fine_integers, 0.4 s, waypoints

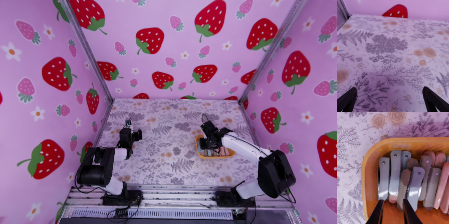R 280 -171 87, 28 6 -96, 4 -100 -5, 27. L 390 305 80, 87 7 -48, 8 -100 1, 92. Camera -104 52 895, 63 1 -78, 1 -100 0
27954,-17068,8677,-30523,-570,-4413,2663,39027,30492,8007,-26756,-1212,-15770,9200

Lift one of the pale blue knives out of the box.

34672,-17159,5366,-30177,-504,-3650,2718,39032,30492,8016,-26753,-1212,-15774,9200
